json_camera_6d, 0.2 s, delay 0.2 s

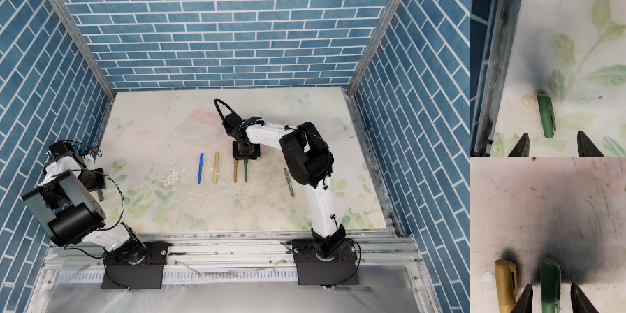R 47 0 1033, 5 32 94, 100 -2 -4, 33. L -502 110 929, -15 35 93, 94 -23 24, 42. Camera 898, -2 -53 -85
{"right": {"position": [0.047, 0.000, 1.033], "rotation": [-0.011, -0.946, 0.325, 0.999, -0.025, -0.039], "gripper": 0.033}, "left": {"position": [-0.502, 0.110, 0.929], "rotation": [-0.297, -0.907, 0.297, 0.944, -0.232, 0.236], "gripper": 0.042}}

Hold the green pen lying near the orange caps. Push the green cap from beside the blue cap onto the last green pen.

{"right": {"position": [0.052, -0.027, 0.981], "rotation": [-0.022, -0.951, 0.309, 0.999, -0.029, -0.018], "gripper": 0.034}, "left": {"position": [-0.502, 0.110, 0.929], "rotation": [-0.296, -0.908, 0.297, 0.944, -0.231, 0.236], "gripper": 0.042}}
